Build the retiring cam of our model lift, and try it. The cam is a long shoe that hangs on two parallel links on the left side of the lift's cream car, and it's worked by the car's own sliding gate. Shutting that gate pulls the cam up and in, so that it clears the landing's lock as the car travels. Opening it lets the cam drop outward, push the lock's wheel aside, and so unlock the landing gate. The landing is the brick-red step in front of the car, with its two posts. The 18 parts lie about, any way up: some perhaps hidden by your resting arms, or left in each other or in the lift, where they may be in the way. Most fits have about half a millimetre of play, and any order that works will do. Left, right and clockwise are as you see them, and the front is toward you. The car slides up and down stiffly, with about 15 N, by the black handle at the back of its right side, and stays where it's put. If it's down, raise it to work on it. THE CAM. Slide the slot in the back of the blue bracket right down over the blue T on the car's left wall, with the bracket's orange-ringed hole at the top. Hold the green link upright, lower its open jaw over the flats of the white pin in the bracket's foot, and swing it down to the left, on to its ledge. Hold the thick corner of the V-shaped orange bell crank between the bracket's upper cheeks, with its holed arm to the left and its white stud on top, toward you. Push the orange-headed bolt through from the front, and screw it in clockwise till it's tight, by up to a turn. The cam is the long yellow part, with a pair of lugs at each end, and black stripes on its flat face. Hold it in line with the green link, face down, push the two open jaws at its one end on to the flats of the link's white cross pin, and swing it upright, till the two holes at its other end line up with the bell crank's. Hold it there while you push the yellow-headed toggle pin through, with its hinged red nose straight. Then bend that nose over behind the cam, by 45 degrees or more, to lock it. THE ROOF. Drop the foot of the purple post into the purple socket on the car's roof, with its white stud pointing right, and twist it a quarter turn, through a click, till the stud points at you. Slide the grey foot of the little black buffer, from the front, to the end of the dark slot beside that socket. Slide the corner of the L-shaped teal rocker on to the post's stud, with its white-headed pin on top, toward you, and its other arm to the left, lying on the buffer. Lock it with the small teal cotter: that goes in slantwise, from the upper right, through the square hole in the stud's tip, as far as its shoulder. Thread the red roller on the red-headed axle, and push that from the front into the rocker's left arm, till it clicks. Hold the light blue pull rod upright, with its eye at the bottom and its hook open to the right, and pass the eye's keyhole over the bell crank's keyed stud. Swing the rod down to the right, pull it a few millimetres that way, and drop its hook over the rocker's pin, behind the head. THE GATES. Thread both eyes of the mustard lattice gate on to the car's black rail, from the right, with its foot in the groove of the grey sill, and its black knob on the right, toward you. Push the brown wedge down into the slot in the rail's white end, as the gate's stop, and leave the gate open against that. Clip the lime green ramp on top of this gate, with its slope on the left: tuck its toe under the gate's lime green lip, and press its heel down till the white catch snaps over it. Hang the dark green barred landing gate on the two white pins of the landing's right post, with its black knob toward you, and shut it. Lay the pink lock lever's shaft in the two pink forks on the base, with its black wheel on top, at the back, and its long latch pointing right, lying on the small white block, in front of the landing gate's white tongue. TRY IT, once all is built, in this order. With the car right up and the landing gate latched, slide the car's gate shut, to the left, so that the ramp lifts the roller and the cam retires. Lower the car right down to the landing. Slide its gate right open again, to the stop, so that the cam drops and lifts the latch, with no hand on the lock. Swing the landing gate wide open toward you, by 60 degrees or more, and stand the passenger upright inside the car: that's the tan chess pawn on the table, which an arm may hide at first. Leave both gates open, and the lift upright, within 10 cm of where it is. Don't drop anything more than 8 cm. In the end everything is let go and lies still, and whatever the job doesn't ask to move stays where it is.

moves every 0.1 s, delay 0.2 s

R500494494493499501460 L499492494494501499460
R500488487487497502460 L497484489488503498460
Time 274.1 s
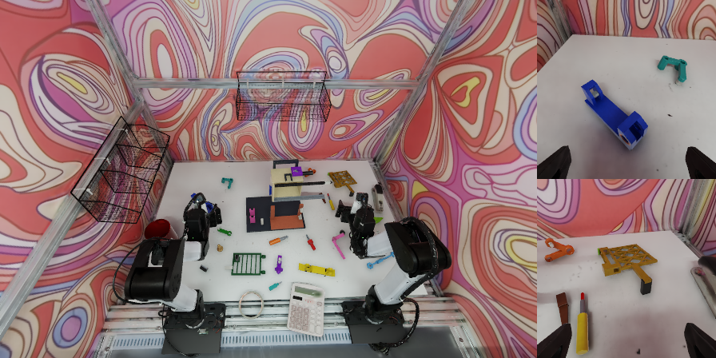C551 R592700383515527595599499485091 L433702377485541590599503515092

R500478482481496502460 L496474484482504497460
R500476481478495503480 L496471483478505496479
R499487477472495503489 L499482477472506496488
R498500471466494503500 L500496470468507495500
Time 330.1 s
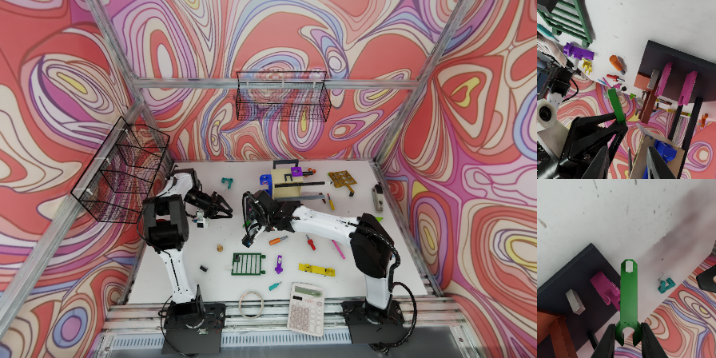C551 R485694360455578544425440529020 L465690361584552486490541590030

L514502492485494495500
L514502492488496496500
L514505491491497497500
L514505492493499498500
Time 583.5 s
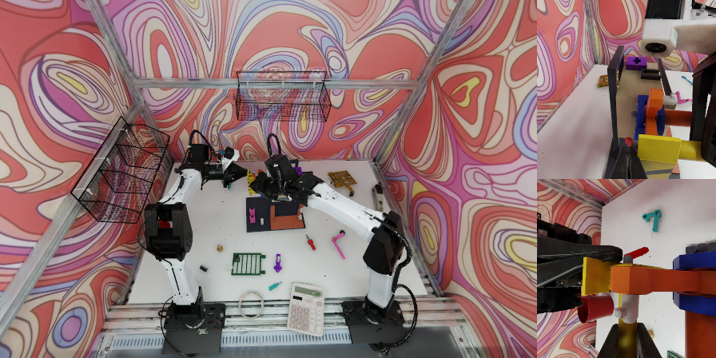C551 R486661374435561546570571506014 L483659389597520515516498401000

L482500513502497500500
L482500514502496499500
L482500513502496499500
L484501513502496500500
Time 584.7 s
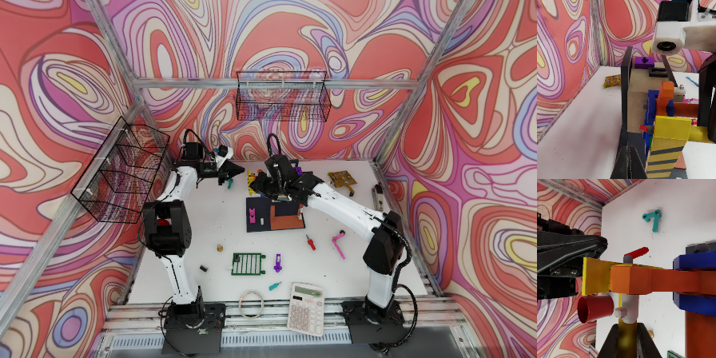C551 R486661374435561546570571506014 L479658392597518517518499402000

R500501500501500500512
R500501500500500500510
R496501492498497500500
R493502487497495500500
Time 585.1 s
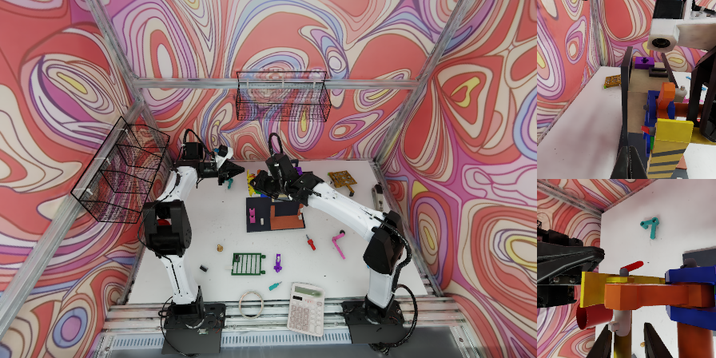C551 R488660378438559551571571504025 L479658392597518517518500402000

R493503488497496499500
R495502490497496500500
R495502490498497499500
R496502492498497499500
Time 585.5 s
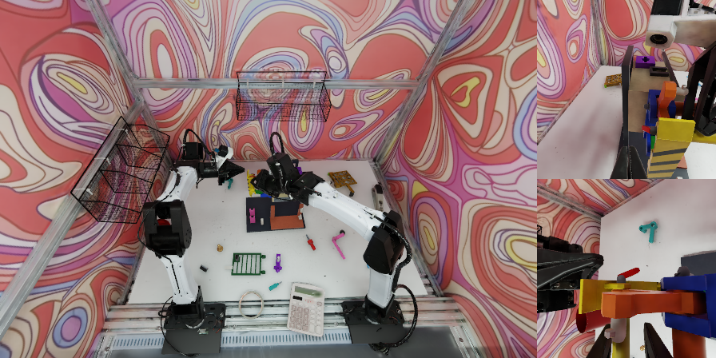C551 R488661378438559551571571504025 L478659393597519518518500402000

R497501494
R499499498
R500497501
R500497501
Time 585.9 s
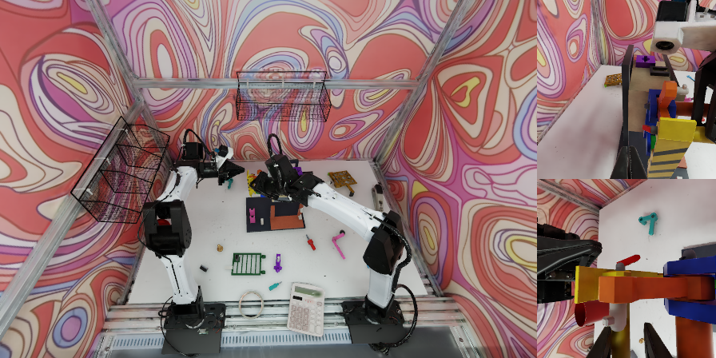C551 R487662375437561548571570504025 L478659393597519518518499402000

R500497502
R500497502
R500497502
R500498502
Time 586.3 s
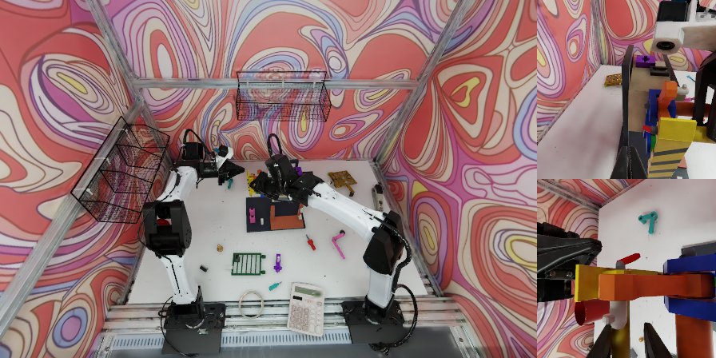C551 R487661375437561547571570504025 L478659393597519518518499402000

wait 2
R506494497
R512487492
R518482487
R524476483
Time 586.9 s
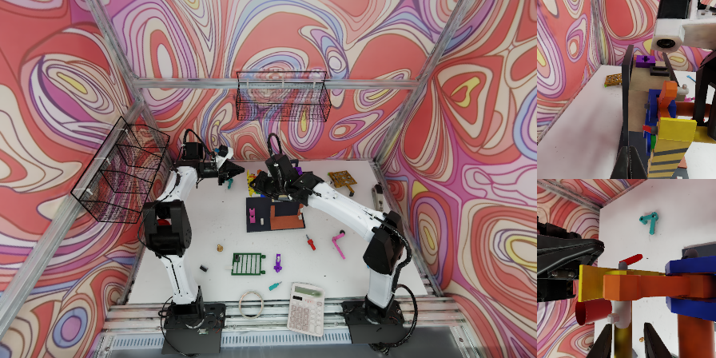C551 R487661375437562547572570505025 L478659393597519518518499402000

R522476484
R516481488
R511491492
R508499494
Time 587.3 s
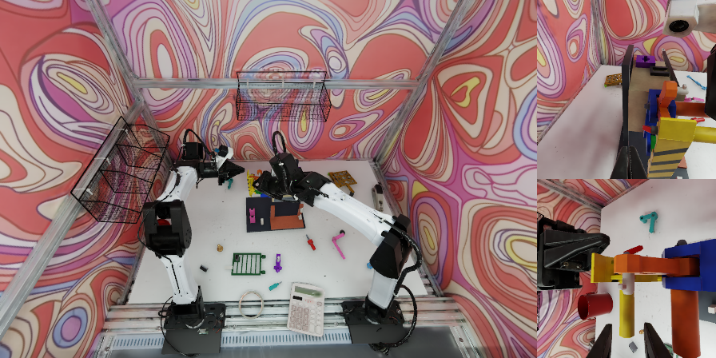C551 R490656372436561548571570506025 L478659393597519518518499402000

R508500495
R508499495
R507497495
R505493497
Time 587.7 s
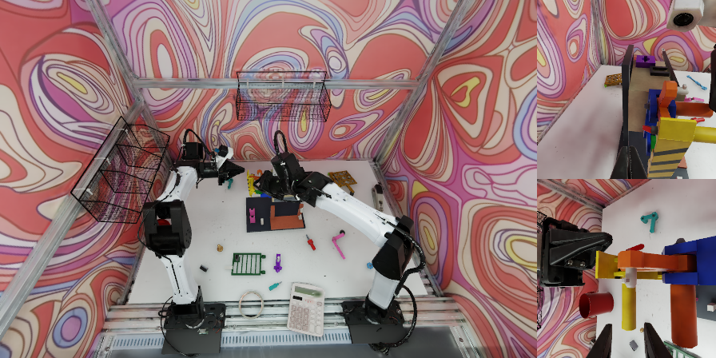C551 R491657371437562547572569505025 L478659393597519518518499402000

R503492499
R501496501
hold
R500502502
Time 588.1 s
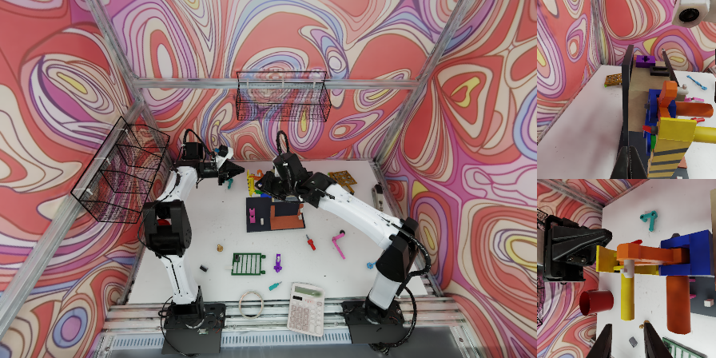C551 R493654370436561547571570506025 L478659393597519518518499402000

R499502501
R499502501
R499502501
R499502501
R499502501
R499502501
R499502501
R499502501
R503497493499500500515 L495501499497496502500
R508493485499499500515 L489502498494493505500
R507496470496496499508 L484502496492489507500
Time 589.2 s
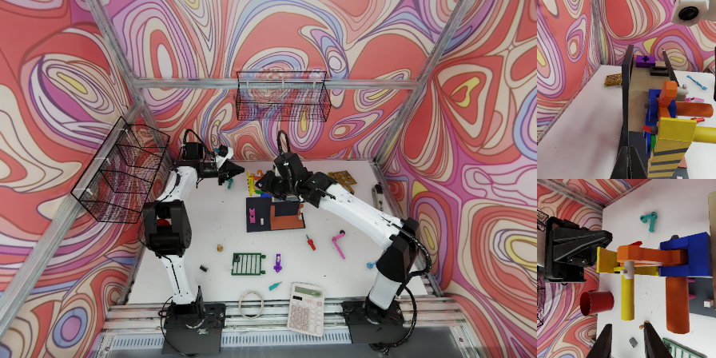C551 R493654370436561548571570506031 L478659393597519518518499402000

R507497458494493498500 L481501493490487508500
R503495461494493499500 L486498491492489507500
R501497455492492498500 L487496489491489507500
R502502452489491496500 L487498487489488507500
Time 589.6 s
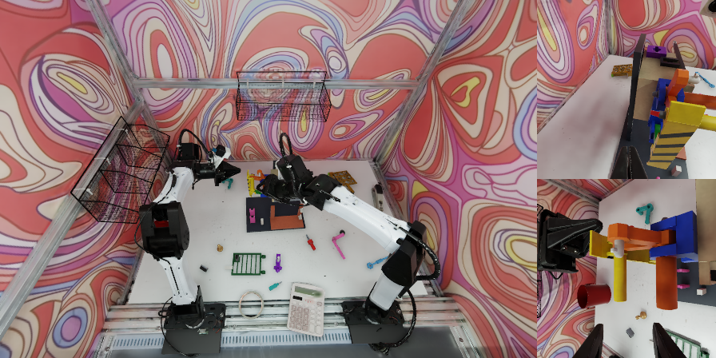C551 R495654363436564543572569506039 L473659393593527526529495404000

R505505449487490495500 L485500485488487508500
R509504446484490493500 L484497481487484509500
R513502445481490492500 L484493477486483510500
R512499456484492493500 L488495480488486508500
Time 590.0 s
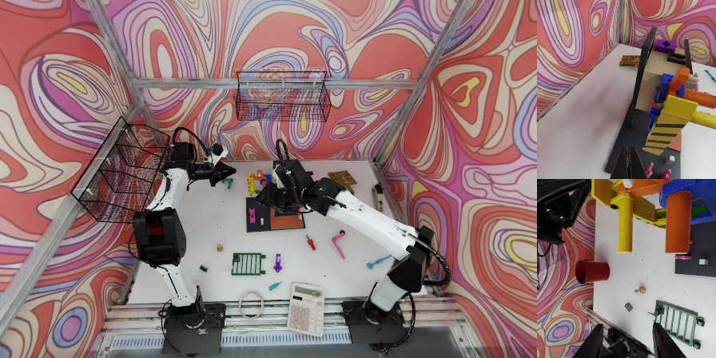C551 R495655350435570530575566507039 L469658391587536534540490409000

R514498457484492492500 L489492475487484508500
R517503456483492489500 L489494470484482509500
R521512454481491485500 L490495460482479511500
R524522455480491481500 L493493455482479512500
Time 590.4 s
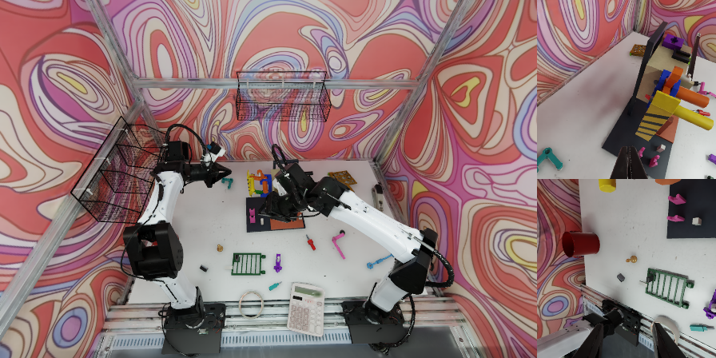C551 R499656339439578514579561503039 L465654384578547542554485417000

R524536462481492478500 L494505456481479512500
R524545467482492476500 L495517460479480511500
R518537475486494481500 L494525472481484508500
R517539479487495482500 L488532480482484508500
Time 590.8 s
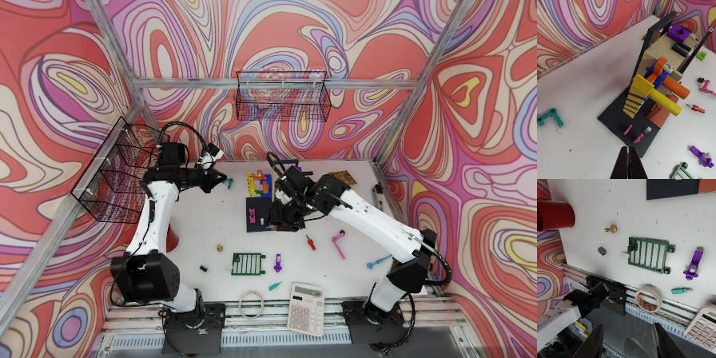C551 R505662330452588497588548501039 L464649372564560548569482430000

R517544481487496482500 L485535485484484509500
R515545483487496482500 L485532486486486509500
R513549487486497481500 L482528488488486509500
R511549491487499482500 L478526490490485509500
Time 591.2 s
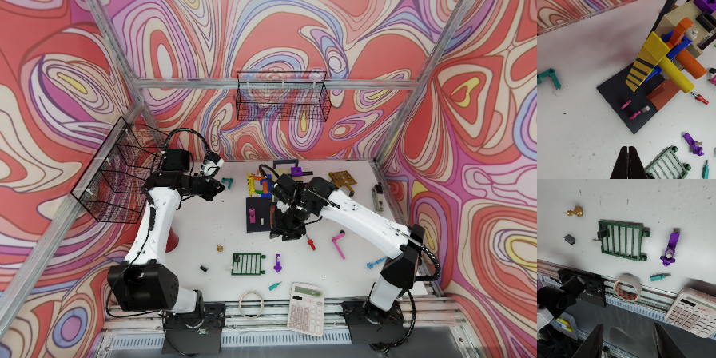C551 R509673326466593487594534499039 L461659367552573544580477444000

R512550492487500482500 L475527490490485509500
R511551495486502482500 L472525490491484509500
R509551498486503483500 L468521491492483509500
R507550500486505484500 L466520490493482509500
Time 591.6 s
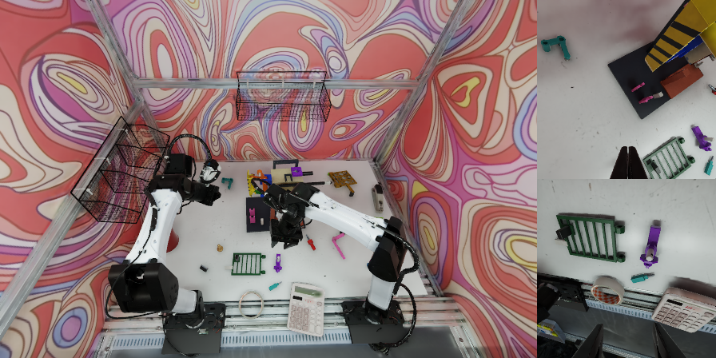C551 R510686325479595476598521498039 L455666366541581542587478456000

R508548501487506486500 L461518488493480510500
R507544500488507487500 L459517486493479510500
R507533497490506489500 L465513487495482509500
R506528494492505492500 L469511486495484508500
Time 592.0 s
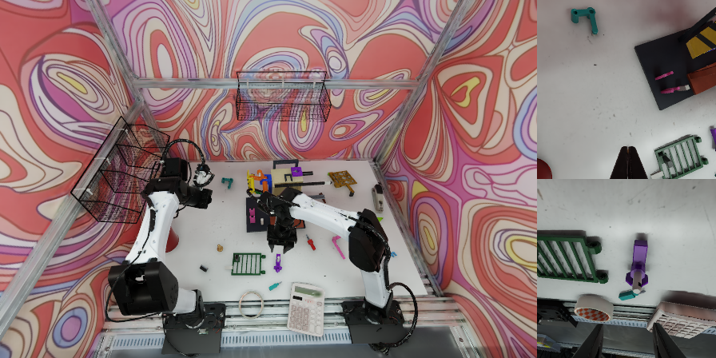C551 R510701328490594468599509493039 L444671364527586542595483474000

R507524493493504494500 L473509486496486507500
R507522493494503494500 L475508486496487507500
R507521493495503494500 L479508487497489506500
R507516493495503494500 L483507488497491505500
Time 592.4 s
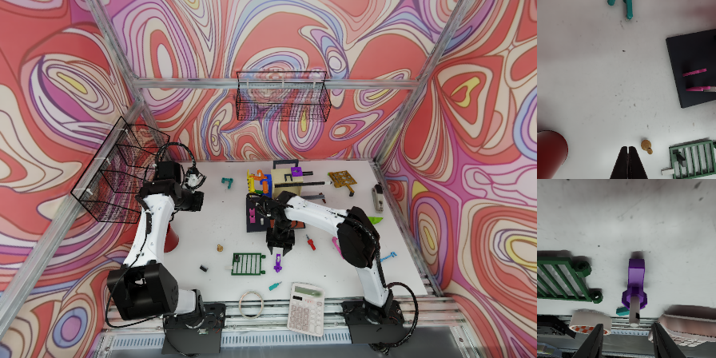C551 R510708328491593465599506491039 L436673362516589542599489487000

R508511492495503494500 L485506489498492504500
R507508492495503494500 L486505490498493504500
R508508492494503494500 L487504490498493503500
R509508491494503494500 L488504491498494503500
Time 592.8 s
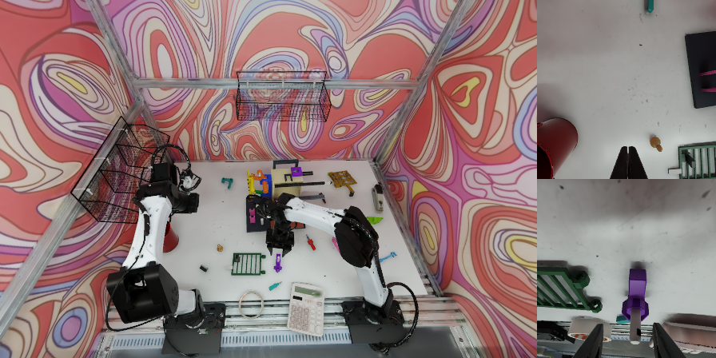C551 R509710328490594466599507491039 L431674360510591541599492494000

R509508491494502493500 L488504491498494503500
R509507491495502494500 L491504491499495503500
R507504493496501495500 L494504492499496502500
R505500495498501497500 L496503493499497502500
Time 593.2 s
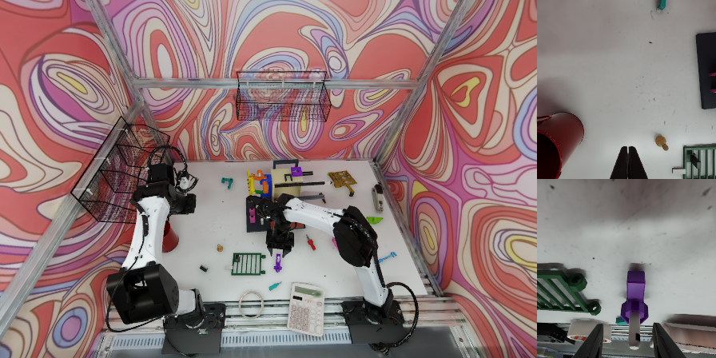C551 R510712327493593463599504489039 L428675359507591540600493498000

R503498497 L497503494499497501500
R501499499 L497503494499497501500
L497503494499497501500
L498502494
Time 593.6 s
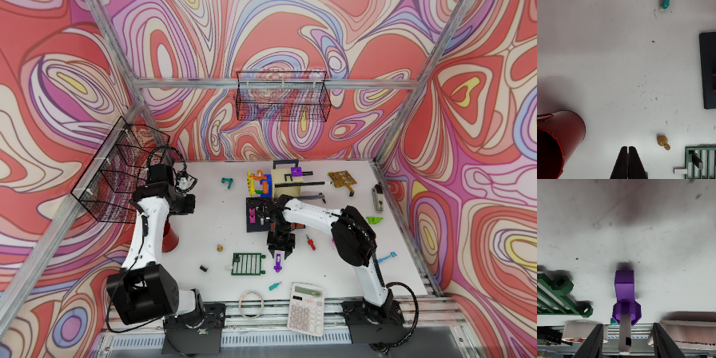C551 R512712326495592461599501488039 L428675359507591540600493498000

L499501496
hold
hold
hold
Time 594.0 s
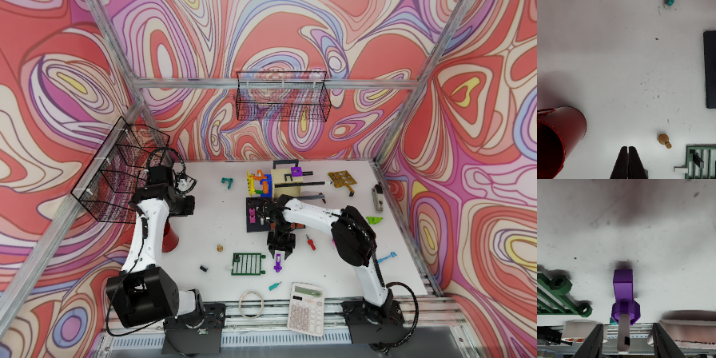C551 R512712326495592461599500488039 L428675358505592540600494501000

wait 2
R498506498500498500500
R498512496
R498514496500497500500
R498517496500497500500
R495516496500496501500
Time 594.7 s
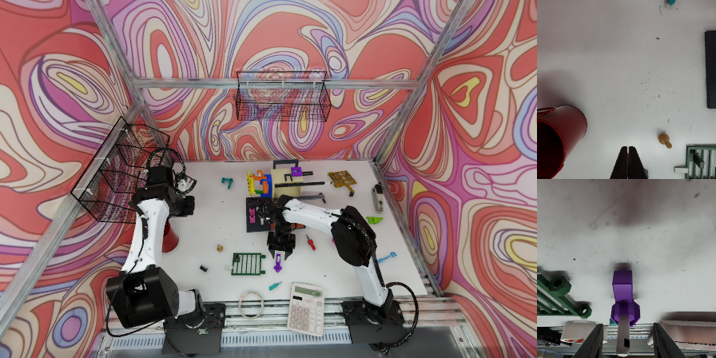C551 R512713326496592461599500488039 L427675357505592540600494501000

R495514496501496501500
R495513496501496501500
R496512496501497501500
R496513496501497501500
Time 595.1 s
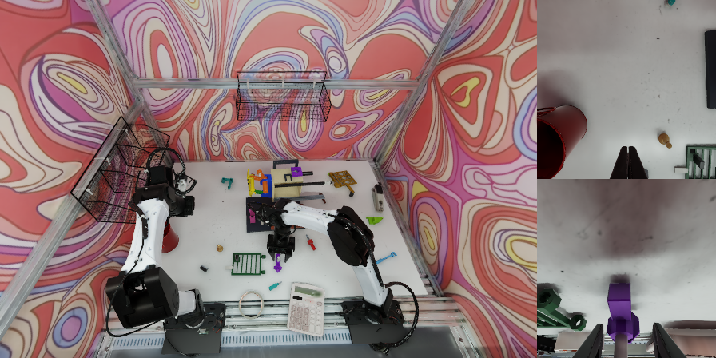C551 R512717325497592461599499489039 L427675357505592540600494501000

R496513496
R496511497
R497508498
R497505499
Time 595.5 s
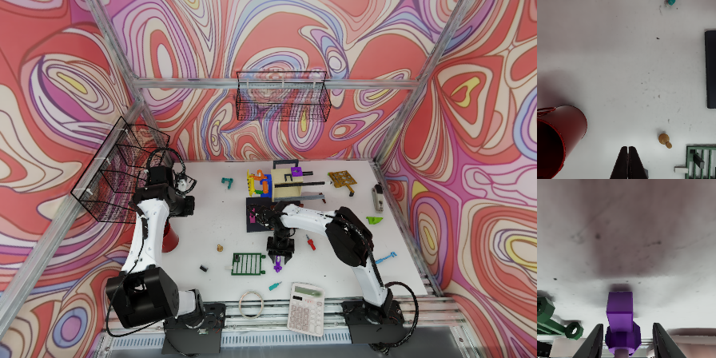C551 R512719324497592461600499490039 L427675357505592540600494501000

R497504499
R497504499
R498504499
R498504499
R499503499
